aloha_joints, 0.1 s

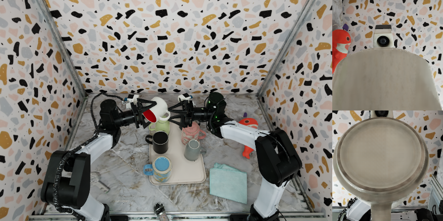R joints 24 107 69 38 -67 92, 360 33 281, -3 100 0, -3 0 -100, 61. L joints -8 91 51 38 62 -89, 379 104 283, 35 -94 -1, 1 -1 100, 85. Camera -120 64 882, 64 -2 -77, -1 -100 1
[-0.137, 1.583, 0.890, 0.664, 1.080, -1.547, 0.89, 0.426, 1.875, 1.206, 0.668, -1.164, 1.604, 0.65]

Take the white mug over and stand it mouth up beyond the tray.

[-0.137, 1.583, 0.890, 0.664, 1.080, -1.547, 0.46, 0.455, 1.887, 1.219, 0.683, -1.143, 1.610, 0.65]
